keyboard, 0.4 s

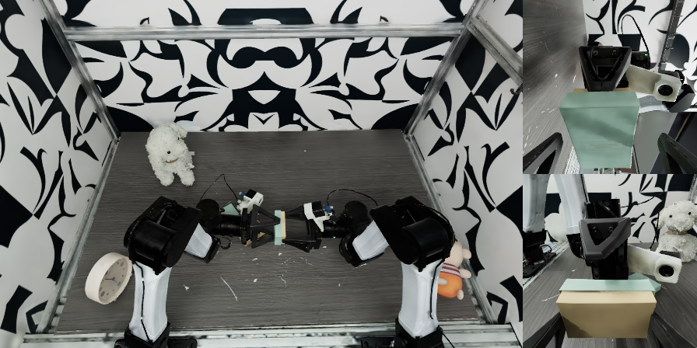R 77 767 395, -100 1 0, 0 2 100, 75. L 44 760 388, 100 0 -9, 0 -100 -2, 90. Camera 876, 1 80 60, 100 -1 0

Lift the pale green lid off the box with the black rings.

R> x2 L> x5
